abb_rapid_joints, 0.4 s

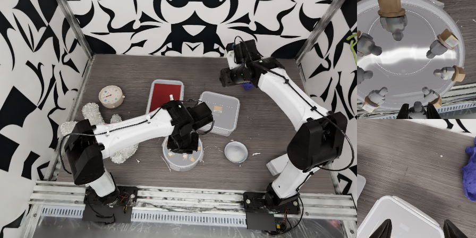R joints 21 103 93 -44 2 3, 445 -138 196, 56 18 -81, 30 -95 0, 54. L joints -57 97 81 -69 5 -53, 151 24 127, -8 -11 -99, -8 -99 11, 19. Camera -99 29 843, 47 3 -88, 5 -100 -1
T_ROB_R: MoveAbsJ [20.8,103.4,93.5,-44.2,2.3,2.7], vmax, fine, tool0;
T_ROB_R: g_MoveTo 54.3;
T_ROB_L: MoveAbsJ [-57.4,97.4,80.6,-68.7,5.1,-52.7], vmax, fine, tool0;
T_ROB_L: g_MoveTo 19.2;

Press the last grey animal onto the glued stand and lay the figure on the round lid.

T_ROB_R: MoveAbsJ [20.7,105.1,95.0,-46.4,0.7,-0.4], vmax, fine, tool0;
T_ROB_R: g_MoveTo 54.6;
T_ROB_L: MoveAbsJ [-60.9,96.9,78.3,-70.6,0.6,-50.1], vmax, fine, tool0;
T_ROB_L: g_MoveTo 0.0;
